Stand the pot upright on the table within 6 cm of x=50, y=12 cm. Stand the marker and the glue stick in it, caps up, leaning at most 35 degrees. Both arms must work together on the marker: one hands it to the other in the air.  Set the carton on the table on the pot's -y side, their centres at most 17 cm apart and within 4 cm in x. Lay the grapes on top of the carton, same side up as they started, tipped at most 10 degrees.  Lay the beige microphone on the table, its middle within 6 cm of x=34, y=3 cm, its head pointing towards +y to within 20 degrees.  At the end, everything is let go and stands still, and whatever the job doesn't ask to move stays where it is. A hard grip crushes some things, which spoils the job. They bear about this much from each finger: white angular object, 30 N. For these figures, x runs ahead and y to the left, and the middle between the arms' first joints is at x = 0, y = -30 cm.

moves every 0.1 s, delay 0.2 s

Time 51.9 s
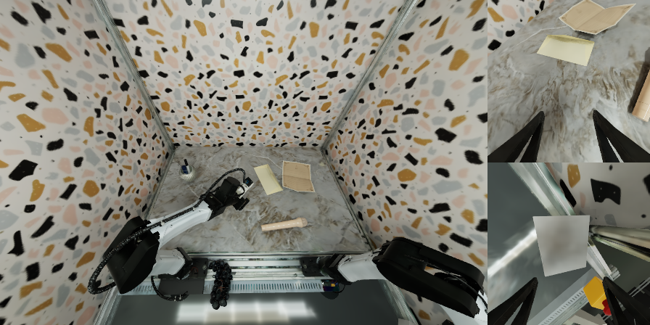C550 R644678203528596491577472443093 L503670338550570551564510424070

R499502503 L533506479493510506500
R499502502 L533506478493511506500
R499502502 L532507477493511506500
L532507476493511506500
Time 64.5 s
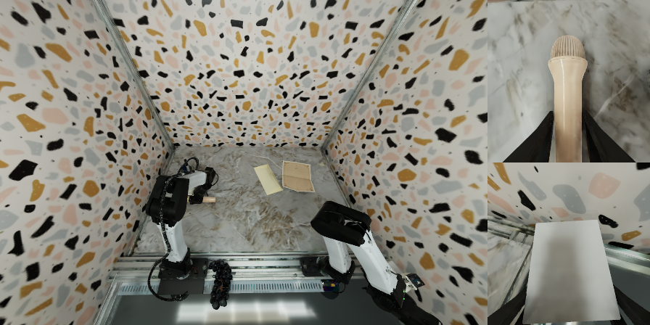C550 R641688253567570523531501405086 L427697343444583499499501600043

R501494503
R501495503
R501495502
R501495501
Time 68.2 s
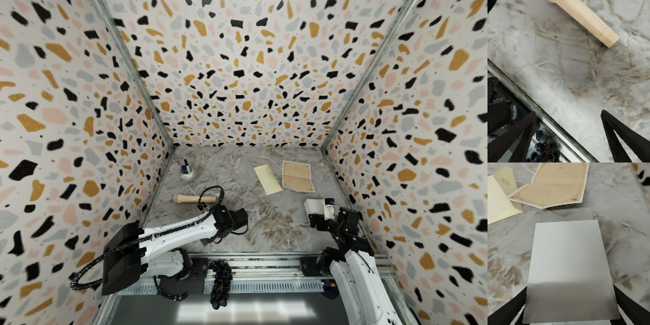C550 R594686318497575566600506498086 L465676298467590529576507565094

R481478536510499495500 L507502455491519501500
R479479536510499495500 L506502456492518501500
R477479536511499496500 L506502456493518501500
R475478536511499497500 L506502456493518501500
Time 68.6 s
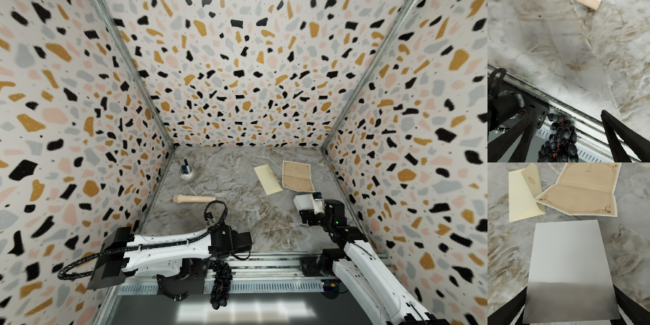C550 R582684323488576564599505512086 L471674285479593531590506543094

R473478536512499497500 L506502457493518500500
R472478535512500498500 L507502458494518500500
R470479535512500498500 L509501458494518499500
R469481534511500498500 L511503458495519498500
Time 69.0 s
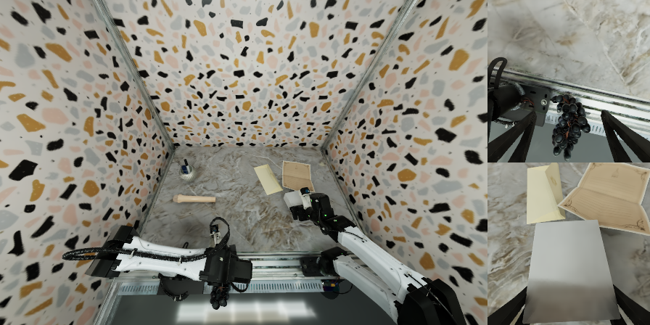C550 R571684328483577561597504522086 L475674271490595530598504520094

R468482534511500498500 L514505458495519496500
R468482533511500499500 L513509462495517497500
R467483533511500499500 L512511467496514498500
R466484533511500500500 L508509479497508499500
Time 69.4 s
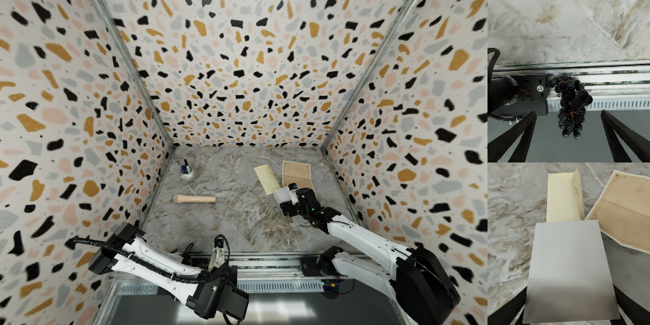C550 R558682334478577560595503531086 L478675258500596527600501496094

R465485533510499500500 L505507488498503500500
R465485532510500500500 L502506495
R464486532510499500500 L500505497
R463487532510499500500 L499505497
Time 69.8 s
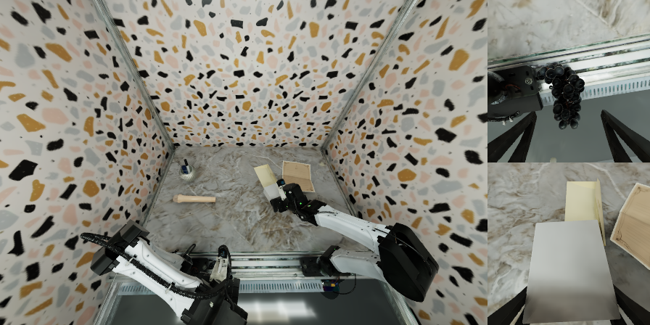C550 R545682339474577558592503538086 L480676252506597524599497486094

R464488532509499500500 L498505498500500503500
R464489532509499500500 L499505498500500503500
R463489532509499500500 L499504499
R463490532509499500500 L499502499
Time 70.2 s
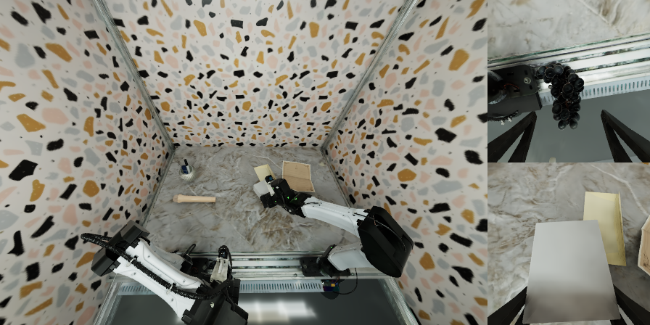C550 R532681344469577556589503545086 L481676252506597524599498486094

R463492531509499500500
R463493531508498500500
R463494530508498500500
R462494530508497500500
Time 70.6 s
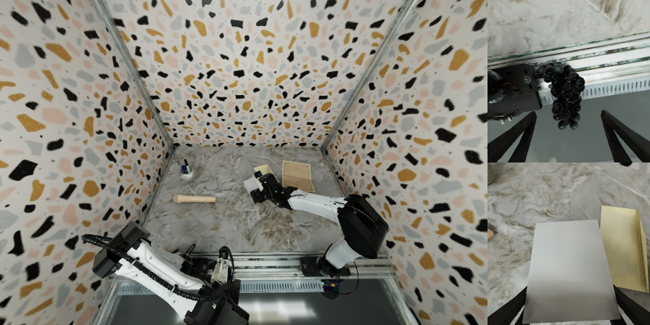C550 R519681350466576555587503550086 L481677251504597524599499486094

R462496528507496500500
R462498526507495499500
R463500524506495499500
R463502523506495499500
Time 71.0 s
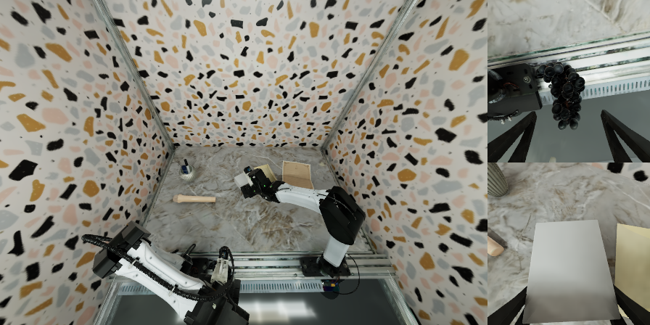C550 R505681357461574555584503554086 L481677251504597524599499486094

R463503522505494499500
R462504522506494499500
R462506522506494499500
R462508520506494499500
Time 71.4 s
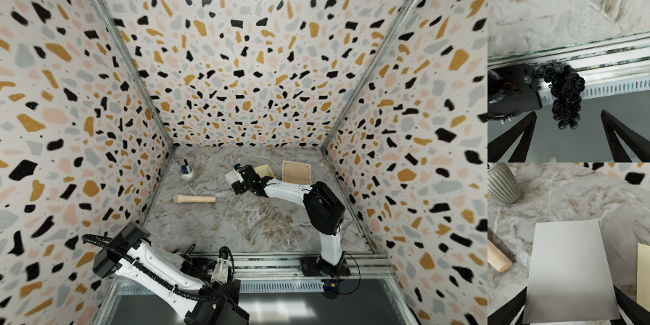C550 R492682363456573553580504560086 L481677251504597524599499486094

R462509520506494499500
R462510519506494499500
R462510519506493499500
R462512517506493499500
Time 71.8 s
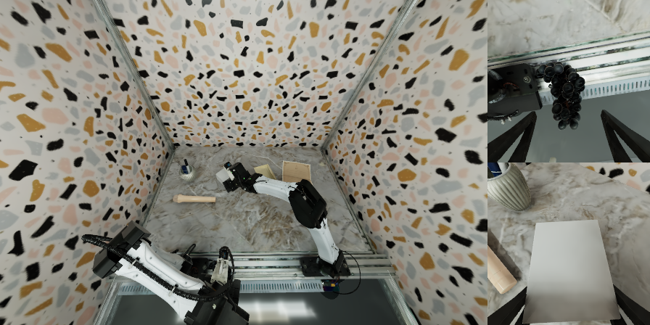C550 R479684368451571550575504566086 L481677251504597524599499486094

R465513515506493499500
R476511512505495499500
R481511509505496499500
R484510509505497499500
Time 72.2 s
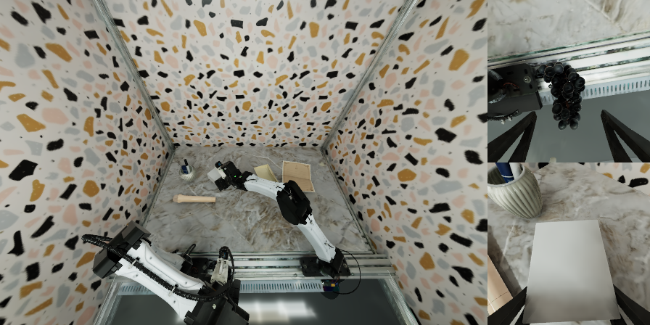C550 R466688372446570547569504573086 L481677251504597524599499486094

R483508511506497500500
R484509510506498500500
R488508509506498499500
R492508508506500499500
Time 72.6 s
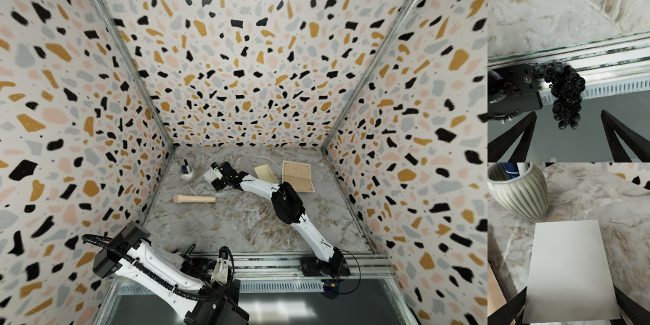C550 R460691372443569545565504576086 L480677251504597524599499486094

R495508509505500499500
R497509510505501500500
R497509511506501500500
R497510511506502500500
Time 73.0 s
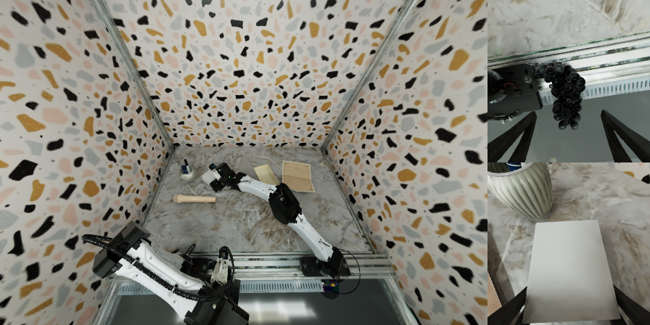C550 R458693372442569543563504578086 L480677251504597524599499486094

R497506511506502500500
R497504511506502500500
R498504511506502500500
R499504510506502500500
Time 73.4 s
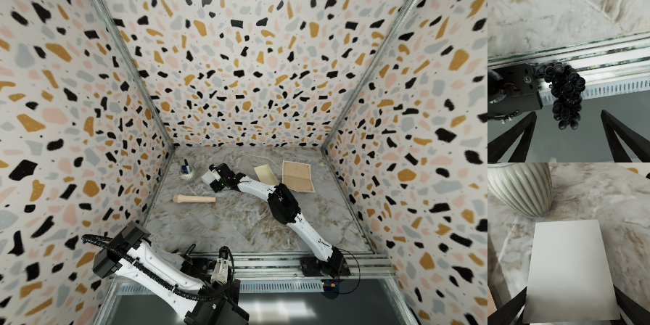C550 R457695372442570543563504578086 L480677251504597524599499486094

R499504510506502500500
R499504510506502500500
R499504509505502500500
R500504507504502500500
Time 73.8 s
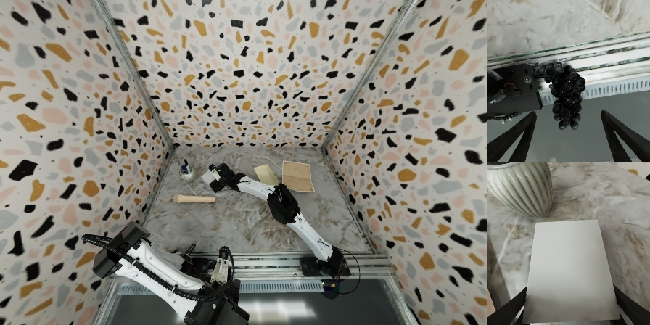C550 R457695373442569543562503578086 L480677251504597524599499486094

R501504505502502499500
R503504503
R503504502
R503503501
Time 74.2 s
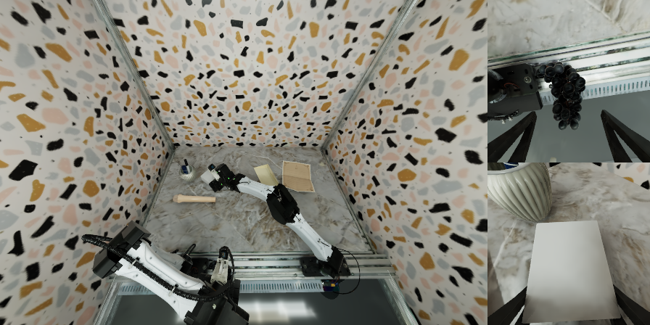C550 R456695374441567546563501578086 L480677251504597524599499486094

R503503501
R503503501
R503504500
R503503500
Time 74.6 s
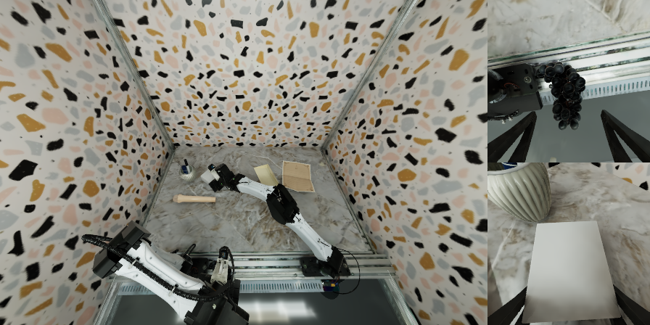C550 R456695375442566547563501578086 L480677251504597524599499486094

R503503500
R503503500
R503503500
R503503499
R502503499499500499514 L503509501500503499500
R502503499499500499509 L506519502499505498500
R502503499499500499506 L507528502499505497500
R498497498 L510530500498504496500
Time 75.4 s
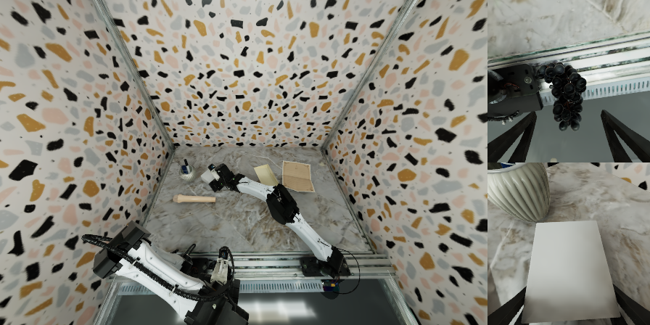C550 R457696375443567547564500577090 L480679252503597524599500485094

R500482496501498503500 L512530500498502495500
R504473493501498503500 L513530500498501495500
R509461489501498503500 L511526500499501496500
R512450486501498502500 L510521501499501497500
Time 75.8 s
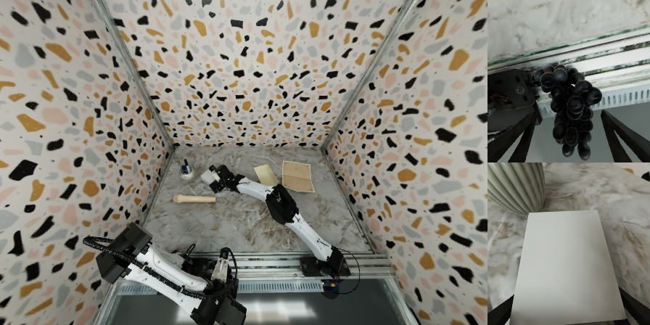C550 R458698374445569547564499577093 L478689253502597524598502482094

R516443487502498505500 L510511500499501496500
R520439488504497508500 L510505499499500496500
R526443488506496511500 L509501498499500496500
R528447493508495514500 L508500499499500497500
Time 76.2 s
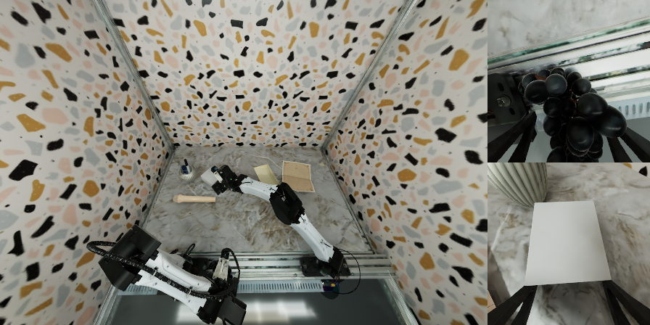C550 R464695370447572545564499577093 L478695254502597524598503482094

R527450495509495516500 L507500500
R525451494510494517500 L506499500
R523450492511494518500 L505499500500500498495
R522448491512493519500 L504499500500501498495
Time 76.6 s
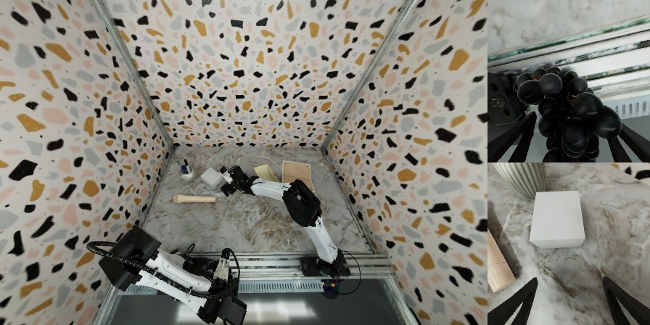C550 R477690365445571545563500578093 L479696254503597524598501482094

R521447491513493520500 L503499500500501499492
R522448491514493520500 L502499501500500499492
R523450490514493519500 L501499501500500499492
R523452489514493519500 L501499501500500499492
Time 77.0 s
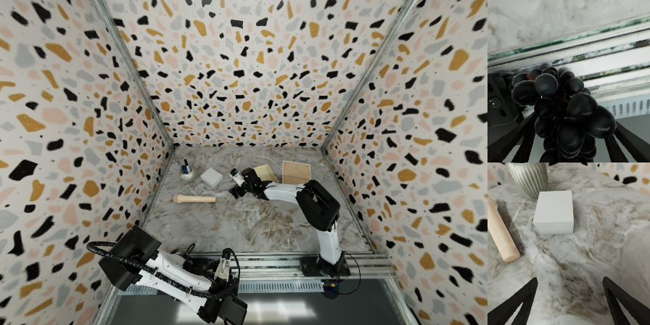C550 R489686361438564546561503579093 L480696253504597523598500482085

R524453489514493519500 L501487500500500500492
R525454488514493518500 L501476500500500500492
R525455486514493518500 L502469509500499500492
R525455485515493518500 L504468519500499500492
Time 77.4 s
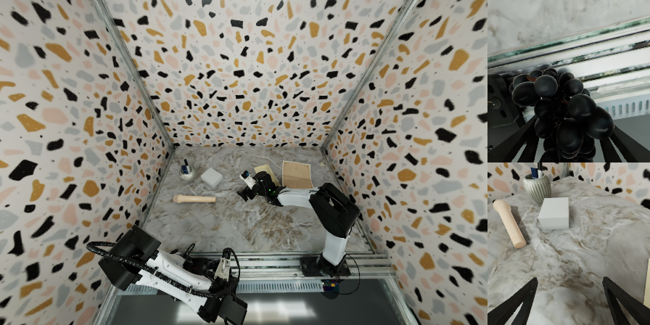C550 R500683357431555548559504580093 L480695254505597524598500482073

R525456484515493517500 L501475532501499501492
R526457484515493517500 L499481538501500502492
R526458484516493517500 L498484540501501502492
R527459482516493516500 L498485540501503502495
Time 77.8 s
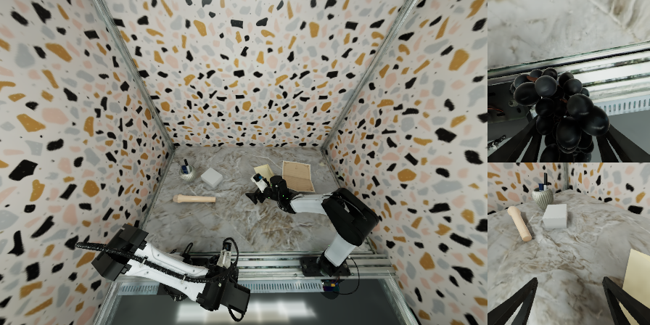C550 R512679352426545550558505581093 L482687260505597523599498487068

R522461483515493514500 L498486539501504501506
R518462484515493513500 L499486539501504500500
R507465489513493511500 L500487539501504500500
R501471491511494509500 L500487540501503499500
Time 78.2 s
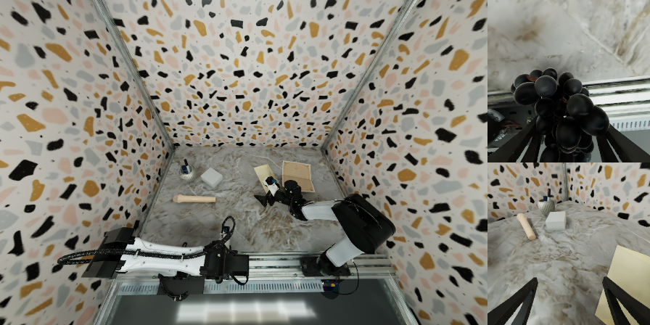C550 R523676348422535552557505582093 L480684274501597523600500492068

R496474493509494507500 L501487540501503498500
R497478493508495505500 L502487540500503497500
R498480493506496505500 L504487540500504496500
R498481494506497504500 L506487541500504495500
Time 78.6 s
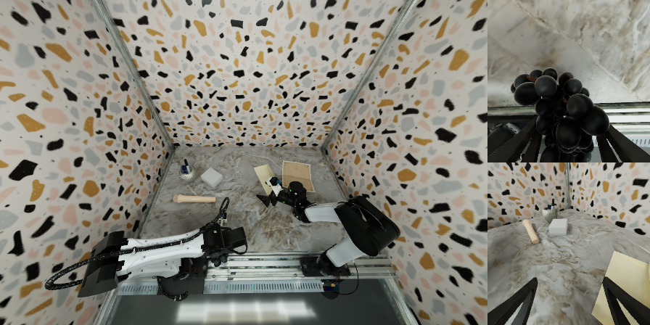C550 R524672347419528552555504584093 L476683288497597523600504496068

R499483495505497504500 L507489540500504496500
R499489497504498503500 L507489540500504495500
R500496498 L507489541500504495500
L506488543501504494500
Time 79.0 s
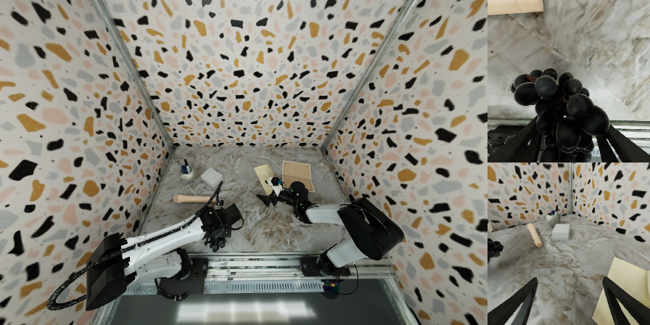C550 R523668346417523551552502585093 L472681301495597523600505499068

L506488544501504494500
R501502501 L506488545502504494500
R501502501 L506488546502504494500
R501502501 L506489547503504493500
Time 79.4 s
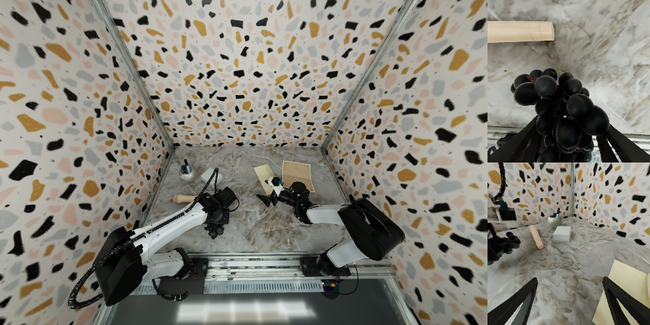C550 R523667346416521550551501586093 L469679313494598521600506501068

L504489548503504493500
L504489549503504493500
L503488549503504494500
L503488550504504494500
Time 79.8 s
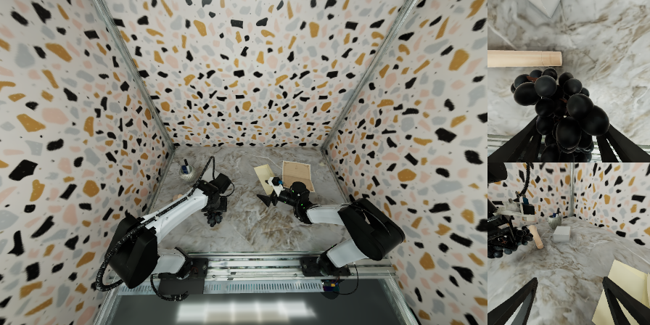C550 R523667346416521550552501586093 L466678326494598520600505502068

L501488549504504494500
L500489549504503494500
L499490550504503494500
L499490549504503495500
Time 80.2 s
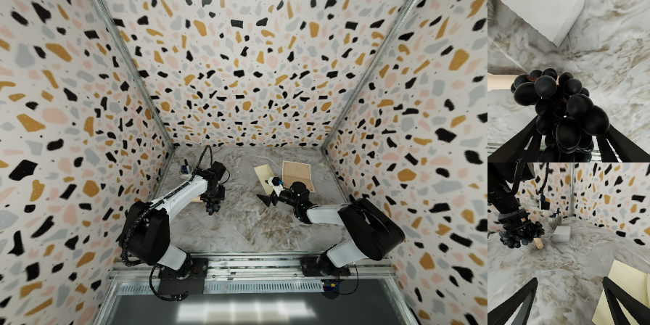C550 R523667346416521550552501586093 L462677339495598519600505502068

L499491548504503495500
L498492547503503495500
L497494547503503495500
L496495547503503495500
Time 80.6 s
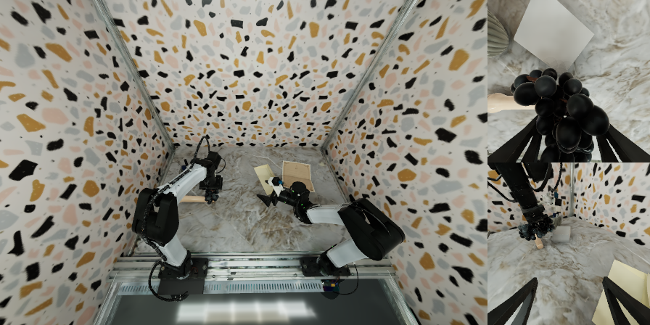C550 R523667346416521550552501586093 L458677353496598520600504502068

L496497545503503496500
L497498542503503496500
L500497532503503496500
L501498527503503495500
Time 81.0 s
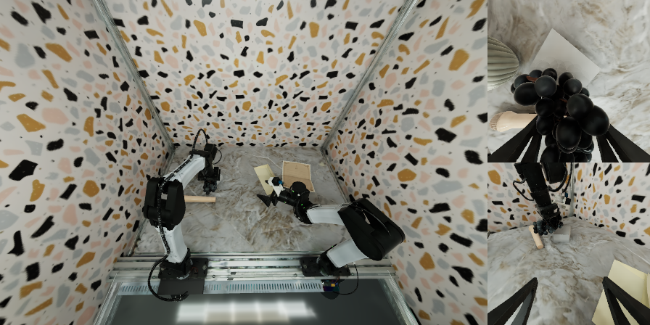C550 R523667346416521550552501586093 L454678367496598520600503502068

L501498523502502495500
L501498525503502495500
L502499523503502496500
L503498519503502496500
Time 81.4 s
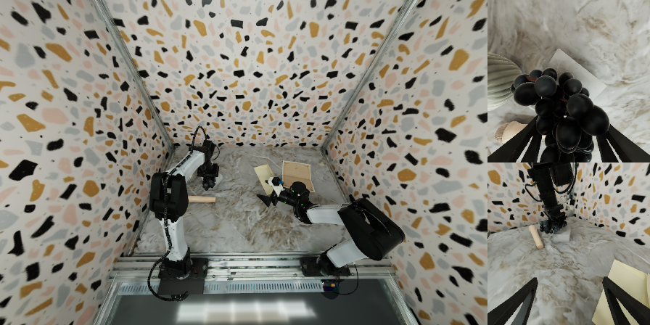C550 R523667346416521550552501586093 L451679373497598520600503501068

L506499515503502496500
L507499513504501496500
L507501512504501496500
L507503512504501495500
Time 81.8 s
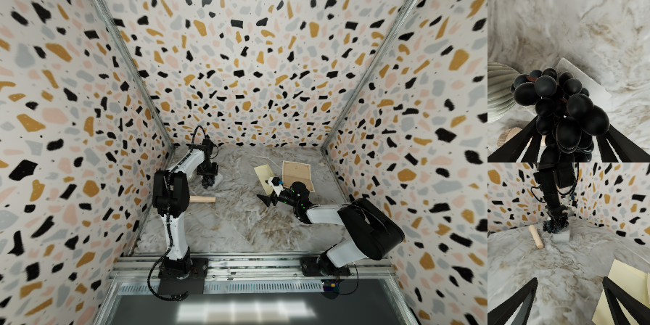C550 R523667346416521550552501586093 L450681376497598519600503500068

L507504513505501495500
L507504512504501496500
L507503510504500496500
L507502509503500496500
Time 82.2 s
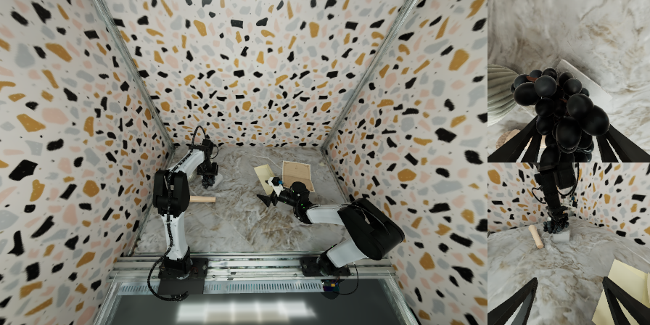C550 R523667346416521550552501586093 L450682377497598519600503500068

L507501509504500496500
L507501509503500496500
L507501509503500496500
L506500507503500496500
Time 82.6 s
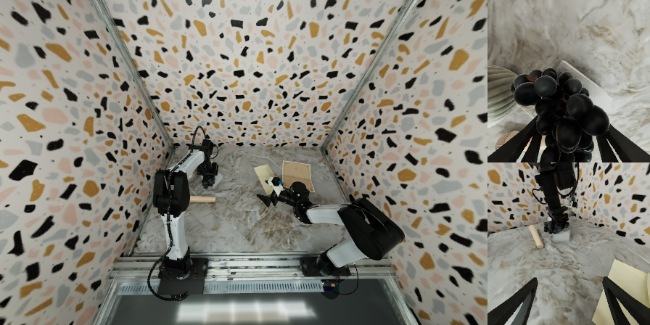C550 R523667346416521550552501586093 L450682377498598520600502500068

L505499506503500497500
L503499504
L502500502
hold
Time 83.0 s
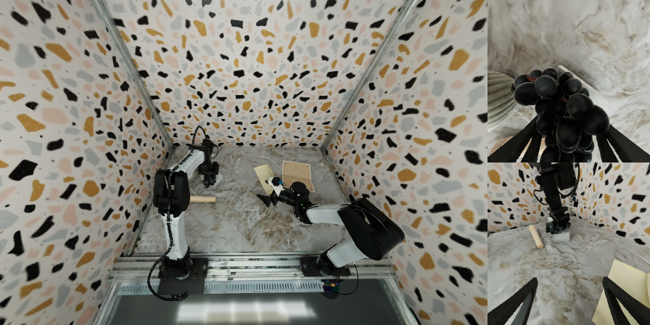C550 R523667346416521550552501586093 L451683379501597522600500499068

hold
hold
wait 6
L499500499499500500527
L500500499499500500527
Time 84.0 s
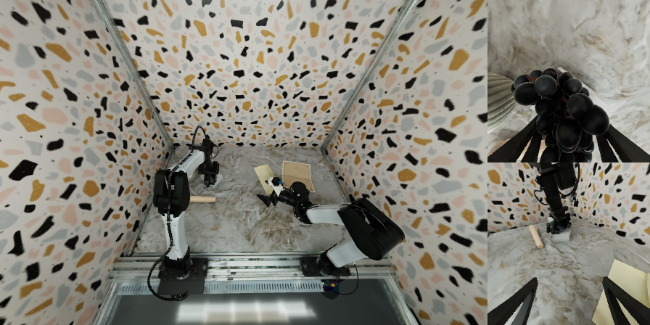C550 R523667346416521550552501586093 L452683379501597523600499499068

L500500499499500501516
hold
L499491494
L498483490497500501500
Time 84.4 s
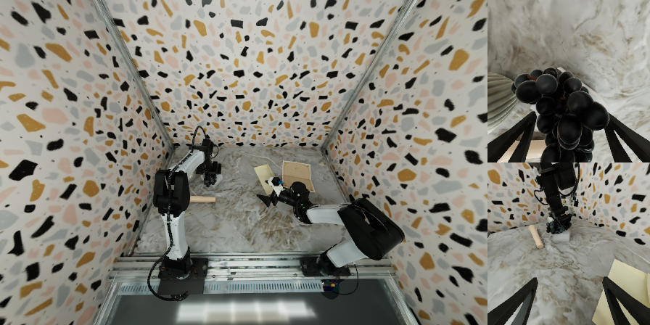C550 R523667346416521550552501586093 L452683379501597523600499500094

L498470488
L499458489
L499448492
L499443491504500500500
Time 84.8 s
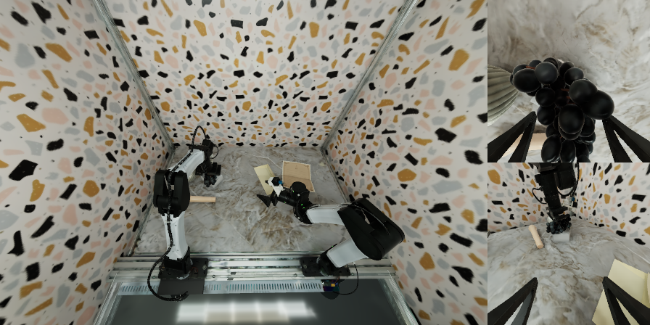C550 R523667346416521550552501586093 L451682376501598518600499500094

L499444493505500500500
L500449495506500500500
L500462496505500500500
L499473497504500500500
